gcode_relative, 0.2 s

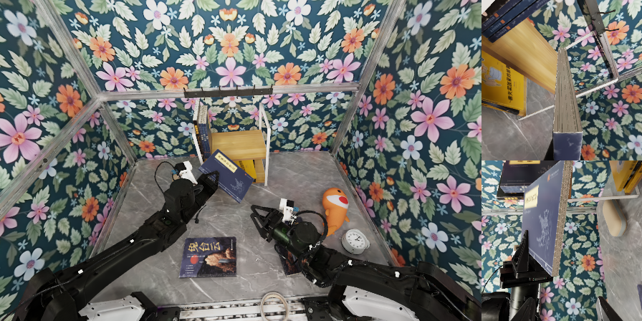R 245 -56 220, 71 71 0, 1 0 -100, 49. L 358 70 291, 87 -46 -14, -13 -51 85, 8. Camera -99 0 821, 70 -3 -71, -6 -100 -2

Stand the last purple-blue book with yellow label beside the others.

T1 G91 G1 X0.0 Y0.0 Z0.0 A0.0 B0.0 C0.0 S50.0
T2 G91 G1 X4.2 Y-5.5 Z13.9 A6.5 B-2.8 C2.8 S0.0
